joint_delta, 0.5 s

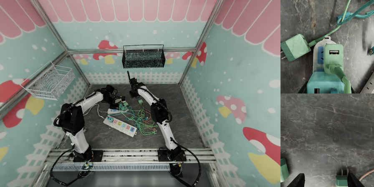R joints 31 138 129 -55 2 4, 501 -20 92, 41 18 -90, 42 -91 1, 57. L joints -18 112 86 -54 24 62, 370 122 82, 5 -43 -90, -99 -16 2, 40. Camera -58 -76 795, 63 0 -77, -1 -100 0

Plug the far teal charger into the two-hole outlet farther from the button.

R500500500500500500501 L501501479522502500460
